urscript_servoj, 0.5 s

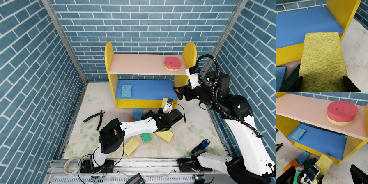R joints 24 70 101 -60 1 0, 292 -179 438, 81 34 -48, 39 -92 0, 93. L joints -67 116 93 -22 -41 -33, 299 -142 184, 81 -25 -53, -30 -95 0, 63. Camera -118 59 894, 63 -1 -77, -1 -100 0
servoj([0.4103, 1.2158, 1.7708, -1.0517, 0.0169, -0.0025]) # right
rq_move(2) # right
servoj([-1.1745, 2.0244, 1.6214, -0.3787, -0.7140, -0.5757]) # left
rq_move(82) # left

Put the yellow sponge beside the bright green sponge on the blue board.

servoj([0.4643, 1.1526, 1.7579, -1.1044, 0.0231, 0.0018]) # right
rq_move(0) # right
servoj([-1.0374, 2.1993, 1.9106, -0.4019, -0.6124, -0.4404]) # left
rq_move(147) # left
